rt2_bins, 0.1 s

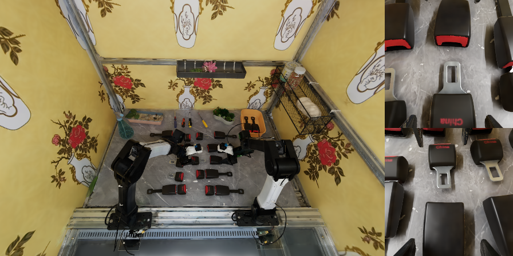R 320 -166 48, 5 78 -63, 100 -6 1, 63. L 319 -6 45, 2 -68 -73, -100 -2 -2, 67. Camera -137 26 899, 63 -3 -78, -3 -100 1

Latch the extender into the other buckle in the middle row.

0 128 128 126 128 128 128 76 128 128 126 128 128 128 67
